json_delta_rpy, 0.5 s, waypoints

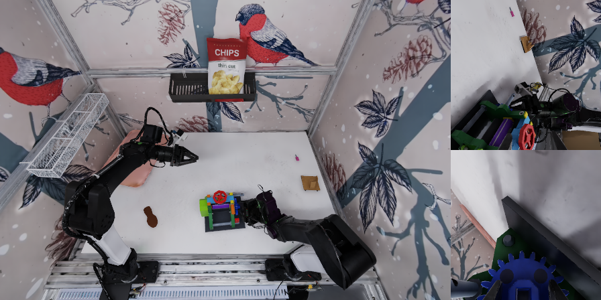R 242 -119 50, 54 62 -57, -70 -6 -72, 34. L 363 70 244, 6 -93 -37, -33 -37 87, 31. Camera -127 -58 881, 64 0 -77, -1 -100 -1

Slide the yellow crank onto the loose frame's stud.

{"right": {"position": {"x": -12.3, "y": -17.2, "z": 13.4}, "rotation": {"roll": -0.3, "pitch": 0.2, "yaw": -0.4}, "grip": 0.36}, "left": {"position": {"x": 0.1, "y": 0.1, "z": -0.2}, "rotation": {"roll": -0.1, "pitch": -0.1, "yaw": 0.0}, "grip": 0.31}}
